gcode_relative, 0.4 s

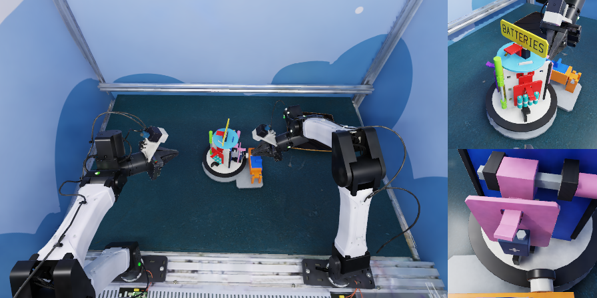R 387 -74 82, -8 84 -54, 100 7 -4, 0. L 289 188 222, 54 -77 -35, -81 -58 1, 0. Camera -123 27 847, 57 2 -82, 2 -100 0

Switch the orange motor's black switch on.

T1 G91 G1 X9.9 Y-0.3 Z0.8 A0.2 B-0.4 C0.2 S0.0
